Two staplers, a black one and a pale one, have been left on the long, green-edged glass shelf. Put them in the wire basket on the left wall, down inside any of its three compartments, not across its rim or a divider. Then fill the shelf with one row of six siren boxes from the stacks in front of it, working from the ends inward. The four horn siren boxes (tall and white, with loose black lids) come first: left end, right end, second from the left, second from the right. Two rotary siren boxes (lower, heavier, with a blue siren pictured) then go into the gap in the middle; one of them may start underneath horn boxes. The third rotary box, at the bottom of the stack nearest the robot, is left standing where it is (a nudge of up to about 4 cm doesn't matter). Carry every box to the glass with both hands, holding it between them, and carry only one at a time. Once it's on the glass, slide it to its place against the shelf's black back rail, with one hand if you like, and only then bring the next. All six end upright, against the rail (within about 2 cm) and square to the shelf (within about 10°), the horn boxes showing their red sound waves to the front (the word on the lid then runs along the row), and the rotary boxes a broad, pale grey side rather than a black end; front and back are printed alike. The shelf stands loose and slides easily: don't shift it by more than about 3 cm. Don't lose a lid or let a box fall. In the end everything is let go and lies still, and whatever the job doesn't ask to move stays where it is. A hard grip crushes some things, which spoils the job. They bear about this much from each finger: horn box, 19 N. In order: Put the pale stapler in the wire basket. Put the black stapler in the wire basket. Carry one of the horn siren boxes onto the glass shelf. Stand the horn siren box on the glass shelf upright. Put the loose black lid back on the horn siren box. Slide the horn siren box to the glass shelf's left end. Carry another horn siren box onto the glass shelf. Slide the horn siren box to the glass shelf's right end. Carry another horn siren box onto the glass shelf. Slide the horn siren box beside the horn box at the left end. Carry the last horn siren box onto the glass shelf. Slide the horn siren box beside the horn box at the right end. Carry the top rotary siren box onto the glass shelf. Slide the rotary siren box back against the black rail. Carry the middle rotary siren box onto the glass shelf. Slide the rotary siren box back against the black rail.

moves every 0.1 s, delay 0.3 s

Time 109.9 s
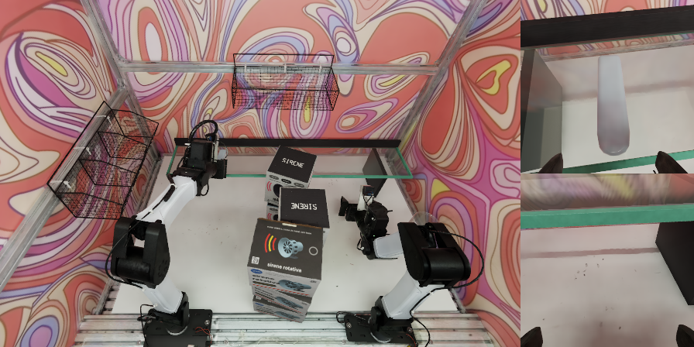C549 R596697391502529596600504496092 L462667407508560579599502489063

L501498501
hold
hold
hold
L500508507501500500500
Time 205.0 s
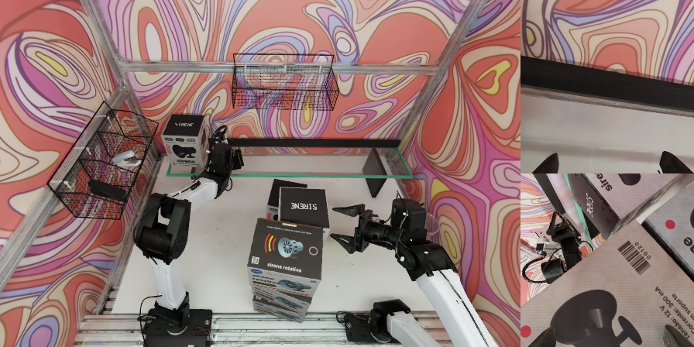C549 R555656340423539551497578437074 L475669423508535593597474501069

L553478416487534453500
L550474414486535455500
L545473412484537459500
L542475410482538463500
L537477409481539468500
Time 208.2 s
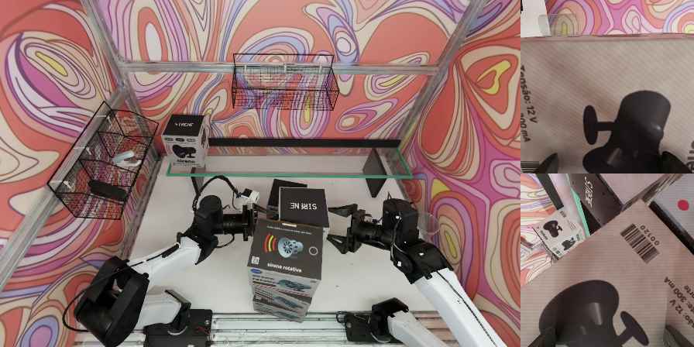C549 R550655339423539551498578437073 L516657339600501504501400498069

R478484488506486507500 L512494497501504500500
R478475487508485508500 L512488498501503499500
R477467487509485509500 L512481499502503499500
R478461485508483509500 L512476500501501499500
R478455484507482509500 L512470501
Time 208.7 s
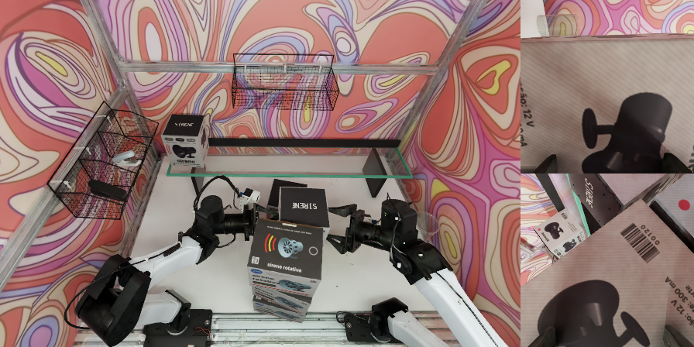C549 R549655340424539552497578437073 L517657339600501503501400498069

R477448483507478510500 L515465506501497499500
R477444483507475511500 L518462510501495499500
R480443492506475510500 L524463518501491500500
R480444497506475510500 L529465524500488500500
R482448503505475509500 L535469528500486500500
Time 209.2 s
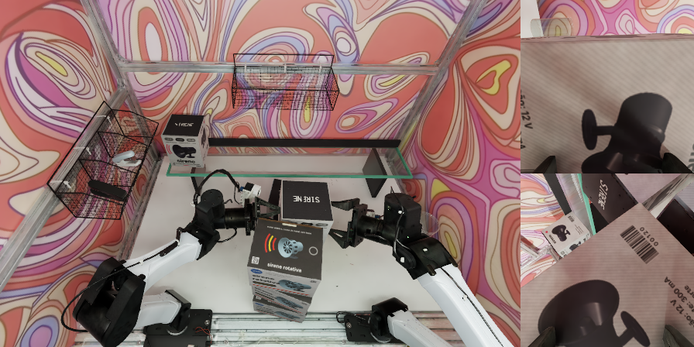C549 R551649342426539555496578438073 L518650342600500506500400498069

R482452505505476510500 L539474529500486500500
R481457506504475510500 L544479526500487499500
R480461506504474511500 L547481523501489499500
R479462507505473512500 L553482522502491498500
R478463510505471513500 L558484521502492497500
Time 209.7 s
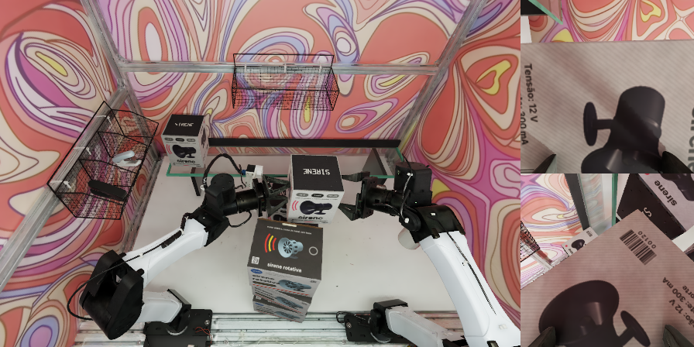C549 R558637357432543559496578438073 L525638356596500530501400498069

R477469512505470514500 L563488519503495496500
R475473513505469515500 L568490516504498495500
R473478512506469517500 L571497512505503496500
R471481512506469518500 L574500508505507496500
R467485512506468519500 L573506504505511496500
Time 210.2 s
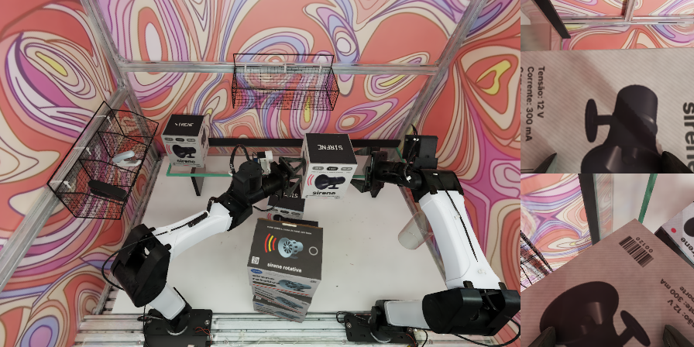C549 R570635377439549563498578437073 L537636375583500555501400498069

R464486515507467520500 L573509502506514496500
R460489516507466520500 L573513497506522497500
R456491517507467521500 L574515492506529498500
R447490517506467522500 L568518492505531499500
R440488517505467523500 L565521491503533500500
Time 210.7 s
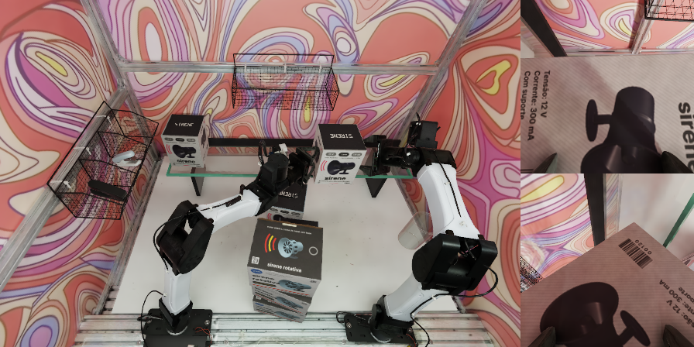C549 R584642397442551564499577437073 L551643395575500566501400499069

R431483511504468522500 L558514486503532501500
R426480505503469521500 L555509479502531501500
R422475495502470520500 L552503469502530501500
R418473491502470519500 L550499465503528500500
R417473487502471518500 L550498461503527500500
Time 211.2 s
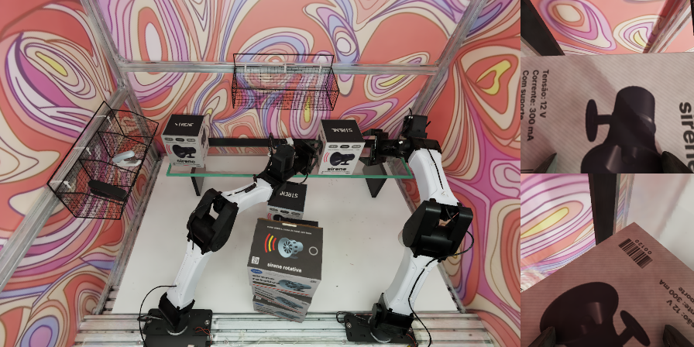C549 R590652417441551563499577437073 L557653414577500564501400499069

R417475485501471518500 L551499458503526500500
R419477480500471517500 L552501453502526500500
R419478476500471517500 L552503450502526500500
R420479473500472517500 L553503447502527501500
R421480472500472518500 L554503446502527501500
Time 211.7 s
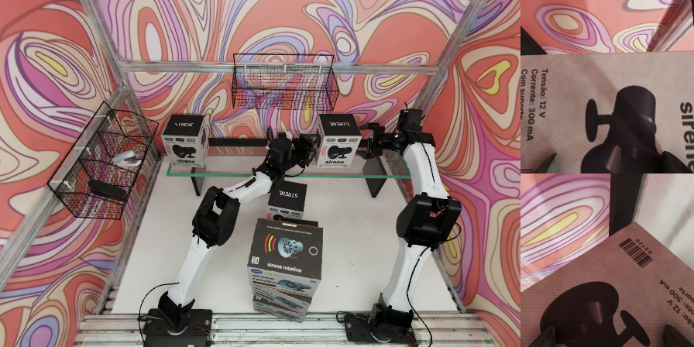C549 R589651424440549563500579438073 L556652422578499563501400498069

R421479472500472517500 L554503446502527501500
R421480472500472517500 L554503446502526500500
R421480472500472517500 L554503446502526500500
R421480472500472517500 L554503446502526500500
R419485470501472517500 L552512445503527500500
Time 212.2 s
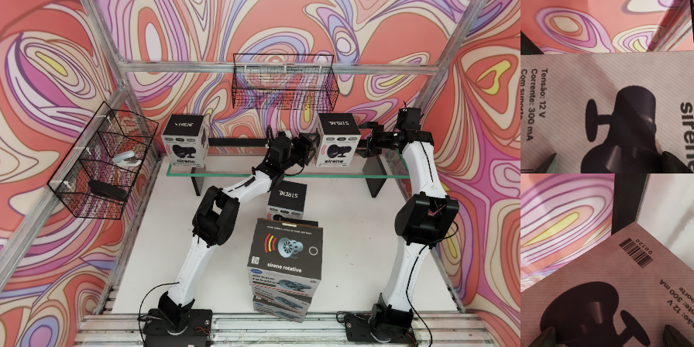C549 R589651425440549563500578438073 L556652422578499563501400498069

R416490467502473516500 L549522445503528500500
R417495467503473516500 L550527444503528499500
R418488468505473515500 L551522444505528497500
R420487469504473514500 L553524445503527499500
R421495470500474514500 L554534445500527501500
R440499477498479511500 L540529461499518502500
R458505485496485508500 L527526477498509503500
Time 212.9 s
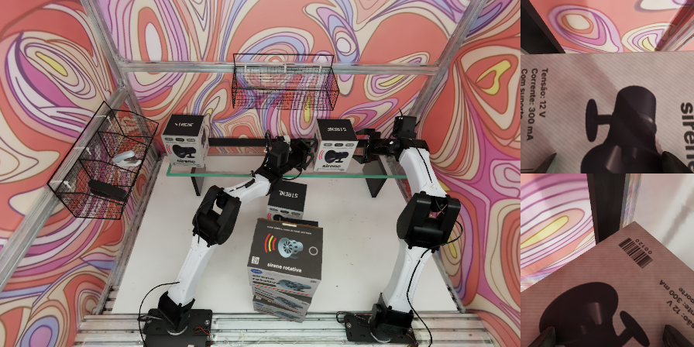C549 R588658424439549563499579438073 L555658422579500561501400498069

R474509490495490505500 L516520488498504504500
R490513494494495503500 L505514498498498504500
R502513496494496502500 L495511501499497503500
R513513497494497501500 L484508504499496503500
R519512498495498502500 L479508503499496503500
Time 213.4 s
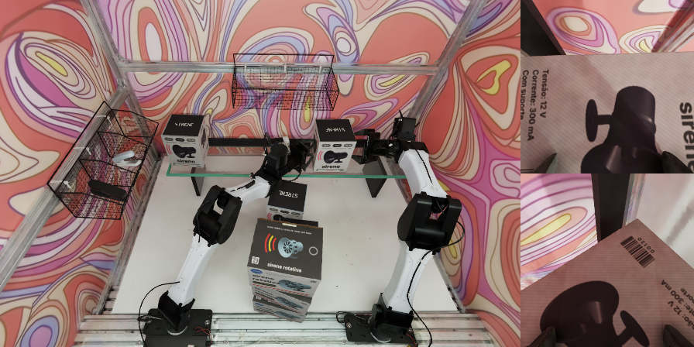C549 R588658424439547564500580440073 L554659422578497562499400497069

R521512498496498502500 L477502504499497503500
R526516483484511502500 L466476499505497503500
R527519469472523502500 L454453494509497503500
R524518451467531498500 L441441486515497504500
R524508436467535493500 L436438481519497505500
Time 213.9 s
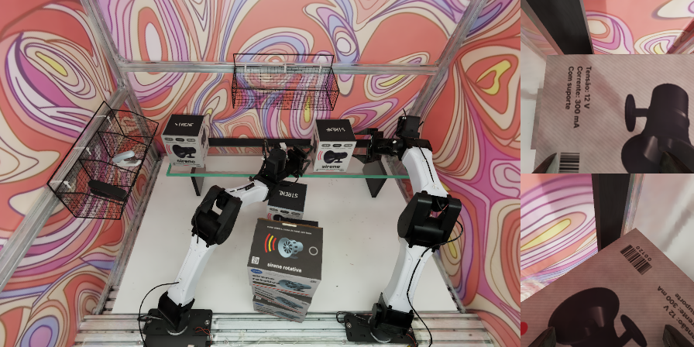C549 R592658425440549563500579438073 L551666421577503563502400502069

R516499428474530482500 L434457475520496507500
R507498426479523475500 L434477472520494508500
R489504433485508468500 L439500468517493507500
R479509442489496463500 L443510466516492506500
R475511460495487460500 L451518464512492502500
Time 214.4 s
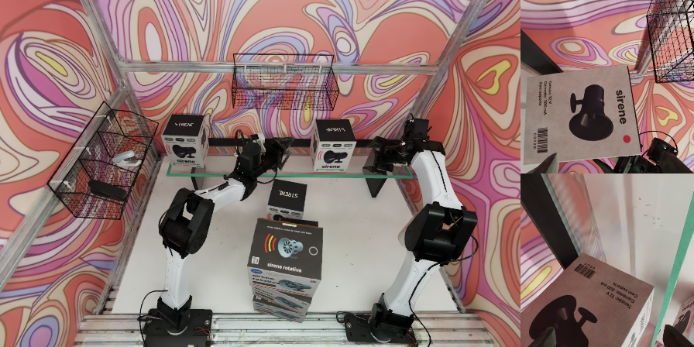C549 R599659408467572561482559421073 L528650413574498567508401488069

R474509473499481459500 L457521462510491499500
R473507486504479459500 L465528464503492494500
R472503496508477459500 L471533467497492490500
R470500503511478458500 L480541472489494487500
R469497508513479458500 L488547474484497486500
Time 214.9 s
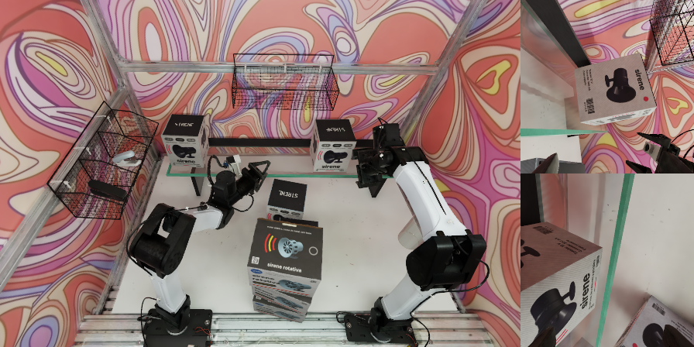C549 R583658391492582557518557420073 L509663396569499572515403483069

R468495510515481456500 L502552485483502489500
R469495512516483455500 L512560495482506493500
R466496515517485455500 L514550504487507496500
R464498520517486455500 L515536507492508497500
R460503529516488457500 L512512507498506497500
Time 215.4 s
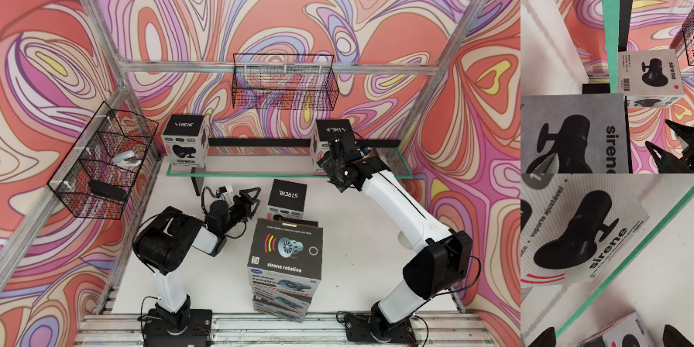C549 R563658391506572569567548444073 L503685384567506574506400503069

R457505536516489460500 L507500506501504497500
R465506549516492467500 L503497504501502498500
R472501559517493473500 L501499504
R487498567517497480500 L501500505
R498499570517500484500 L500500505
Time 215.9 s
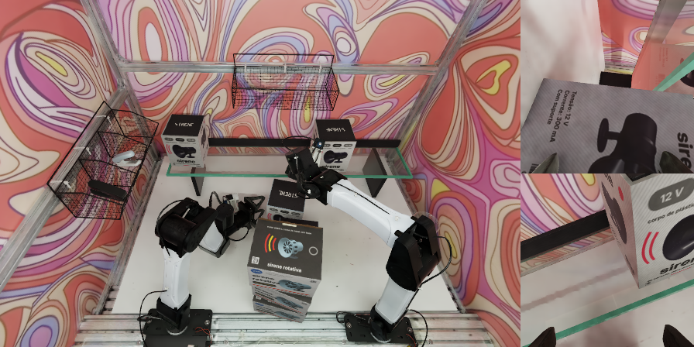C549 R542659399516550585594517472073 L507698384573513568505401514069

R513507566514503486500 L500501504
R521515560512505487500 L499503502
R521517545509505489500 L499503502
R518515534507505492500 L499502502
R512507520505503495500 L499500502
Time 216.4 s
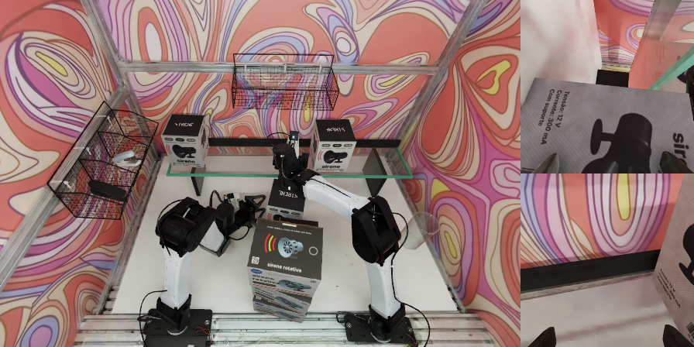C549 R535665423520531593598500479073 L508697384574511567504401513069

R509500512503503497500
R508498507502503498500
R508501505501503498500
R508506504500503498500
R508508504499503498500
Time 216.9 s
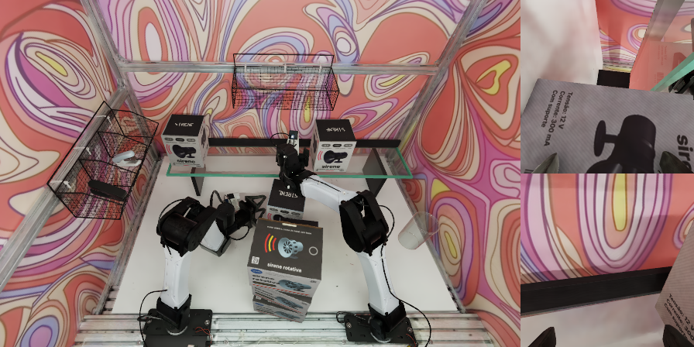C549 R539669433523523594597494477073 L508697385574512567504401513069

R508509504499502498500
R506508503
R503504501
hold
hold
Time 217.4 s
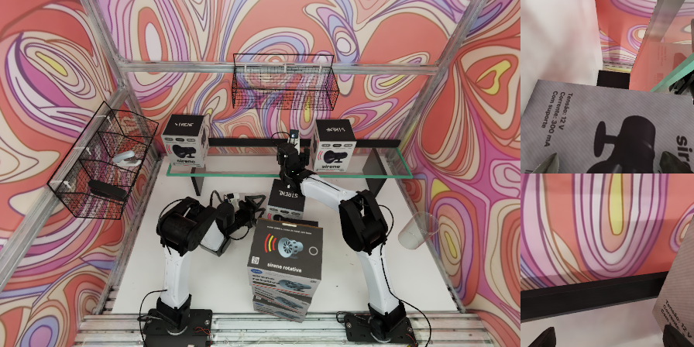C549 R540669434525522594597493475073 L508697385573512567504401513069

hold
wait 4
R508500501
R518498502
R528497503
R536491505
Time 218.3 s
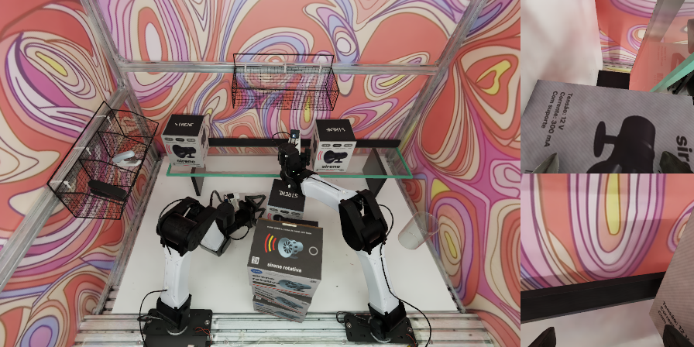C549 R541669434526522594596493475073 L508697385573512567504401513069

R545482505503498502500
R553475504504498502500
R565475506504499502500
R570476508505500502500
R569477507505500502500
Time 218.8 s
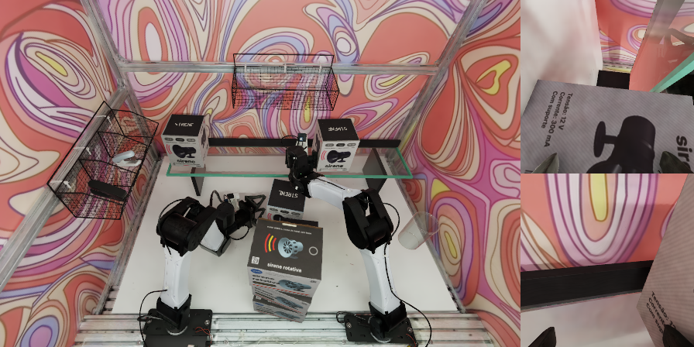C549 R550675435526525593597490476073 L508697385573512567504401513069

R564478505504499502500
R559479505504498502500
R558478504504498502500
R561479504504499501500
R563480503504499501500
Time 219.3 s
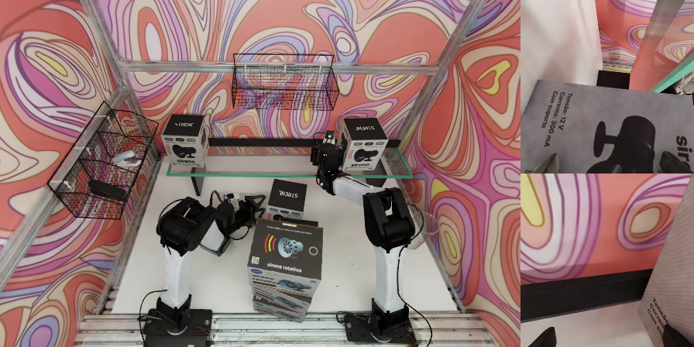C549 R576675438527525593596491475073 L508697385573512567504401513069

R561480503504500501500
R558480503504500501500
R545480501504501501500
R533480501504500501500
R517479501504500501500
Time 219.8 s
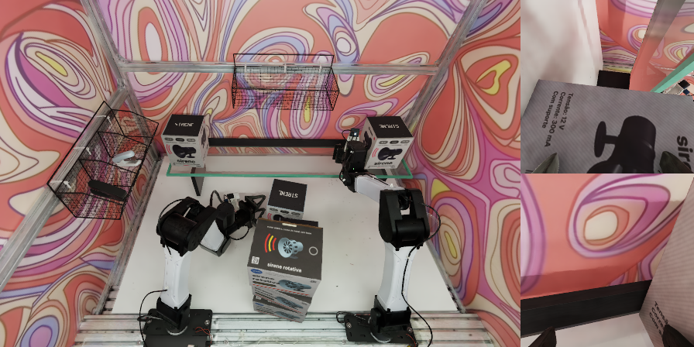C549 R599674441527525593596492474073 L508697385573512567504401513069

R507479502505499501500
R485476500507495504500
R466472499509489506500
R450465479513480512500
R439459458516471517500
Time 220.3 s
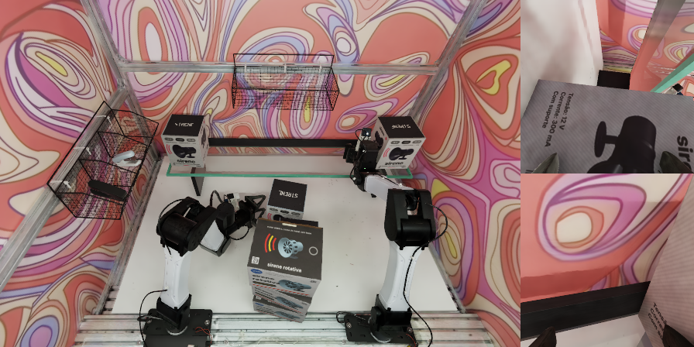C549 R608674441527525593596492474073 L508697385573512567504401514069

R434452439519465524500
R435441433523462529500
R435450430521461535500
R435464427517459540500
R438482429507459544500
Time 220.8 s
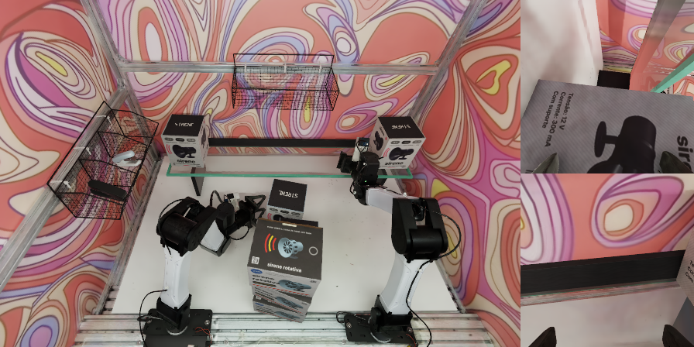C549 R593673427502521598599510496073 L508697385573512567504401514069

R441491431499459546500
R447499439490461546500
R452505444484463545500
R457514453476467543500
R460527458469469540500
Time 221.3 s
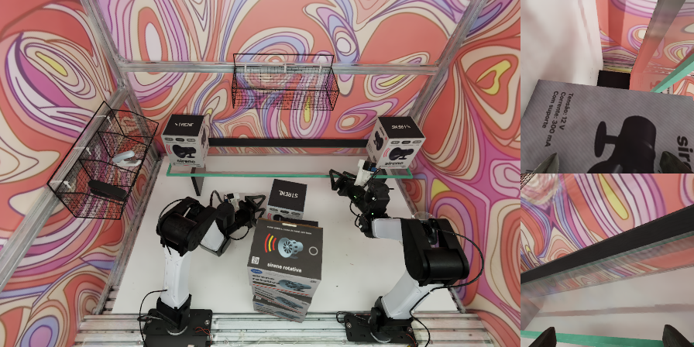C549 R573672401457504590576556533073 L508697385573512567504401514069

R463536464463471537500
R464538466460473534500
R466533469463476529500
R468528470466477525500
R475519475474482519500
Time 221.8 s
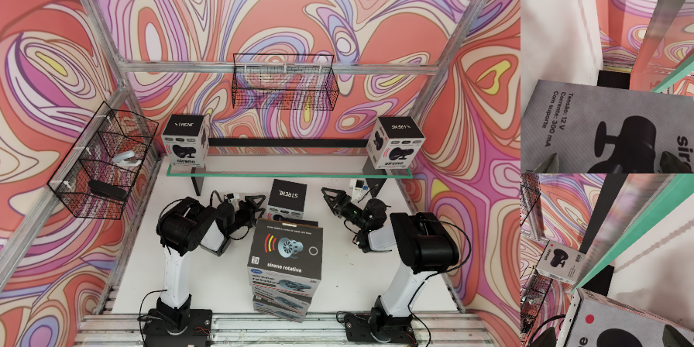C549 R561685386429503571526594522073 L508697385573512567504401514069

R480514479480485514500
R486503485489489509500
R490498489494492506500
R492496493498494503500
R493496494499495502500
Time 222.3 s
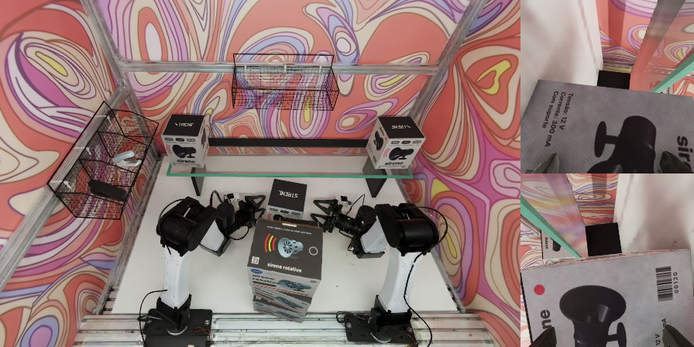C549 R553697379416507554499599486073 L508697385573512567504401514069

R494497494500495501500
R494497495500495501500
R495498496500496501500
R497498498
R498498499
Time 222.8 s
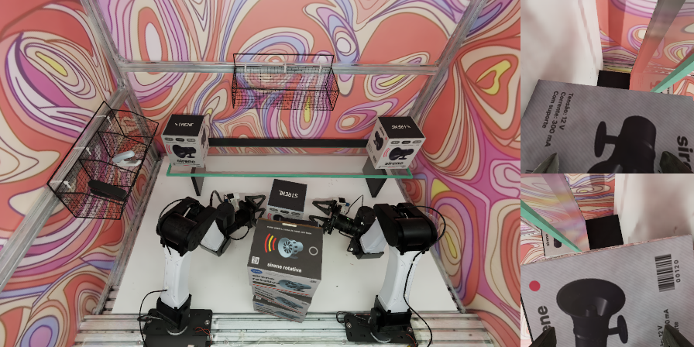C549 R551697377414506551496598483073 L508697385573512567504401514069

hold
hold
hold
hold
R495500502 L506500498
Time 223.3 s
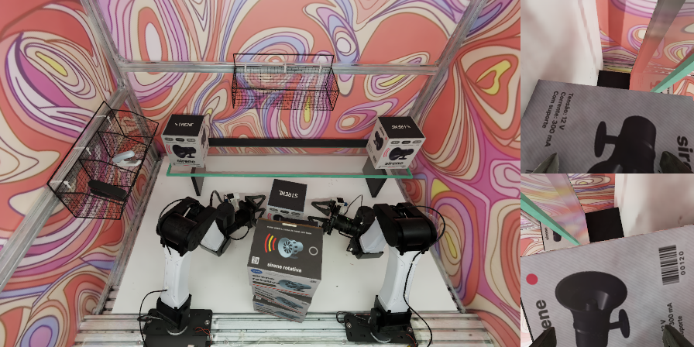C549 R550696376413505548496598482073 L508697385573512567504401514069

R489500503500501500500 L512500497
R486500504 L517500495501501500500
R486501506 L520501494
R490502505500503500500 L521502490500504500500
R493502503500502500500 L520503488499507500500
R490502499500499500500 L528502479499513499500
R484500496500495500500 L538501470499519499500
